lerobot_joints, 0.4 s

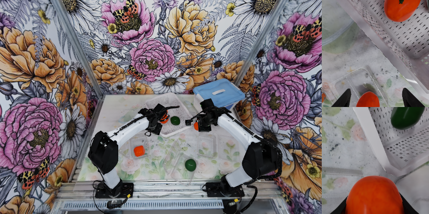R joints 17 91 73 -53 -2 -75, 336 -197 137, 31 13 -94, 95 1 31, 56. L joints -38 99 82 -60 -15 -18, 318 113 135, 34 7 -94, -28 -94 -18, 75. Camera -133 58 886, 64 -1 -77, -1 -100 1
{"right_j1.pos": 17.2, "right_j2.pos": 91.0, "right_j3.pos": 73.0, "right_j4.pos": -53.1, "right_j5.pos": -2.2, "right_j6.pos": -75.2, "right_grip.pos": 59, "left_j1.pos": -37.7, "left_j2.pos": 99.2, "left_j3.pos": 82.2, "left_j4.pos": -59.8, "left_j5.pos": -14.8, "left_j6.pos": -17.6, "left_grip.pos": 80}

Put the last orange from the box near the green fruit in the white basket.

{"right_j1.pos": 21.9, "right_j2.pos": 100.1, "right_j3.pos": 87.5, "right_j4.pos": -52.9, "right_j5.pos": 0.6, "right_j6.pos": -75.0, "right_grip.pos": 26, "left_j1.pos": -38.5, "left_j2.pos": 85.7, "left_j3.pos": 68.2, "left_j4.pos": -61.6, "left_j5.pos": -13.3, "left_j6.pos": -34.7, "left_grip.pos": 79}
